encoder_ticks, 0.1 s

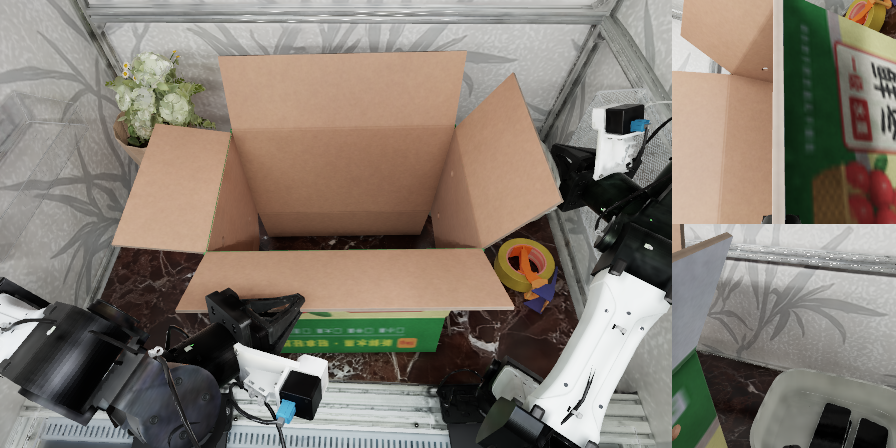R joints -38 55 74 -37 -52 -14, 279 -356 422, 95 26 -19, 26 -97 -1, 0. L joints -113 68 97 -69 -58 36, 42 37 435, 62 -71 -33, -46 2 -89, 5. Camera -143 -19 878, 56 1 -83, -3 -100 -3
1613,2679,2891,1631,1452,1888,0,759,2818,3150,1265,1385,2456,5

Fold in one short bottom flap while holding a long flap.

1652,2726,2885,1674,1268,1843,0,759,2818,3150,1265,1385,2456,0
